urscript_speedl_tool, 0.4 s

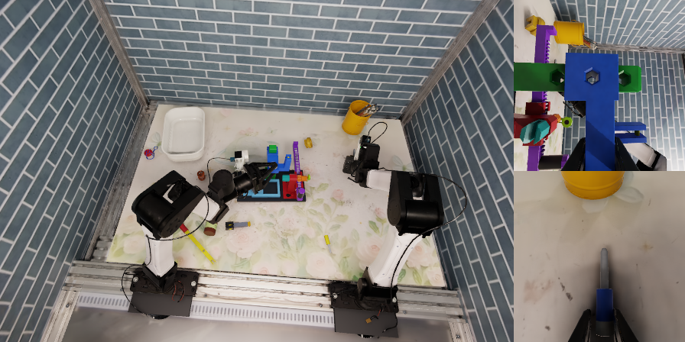R 407 893 572, 15 71 69, 98 1 -22, 21. L 69 744 451, 87 -6 50, -8 -100 3, 24. Camera 911, 2 86 51, 100 -2 0

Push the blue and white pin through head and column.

speedl(in_tool([0.001, 0.003, 0.001, -0.02, 0.01, 0.01]), a=5) # right
rq_move(241) # right
speedl(in_tool([0.000, 0.000, 0.000, 0.00, 0.00, 0.00]), a=5) # left
rq_move(189) # left
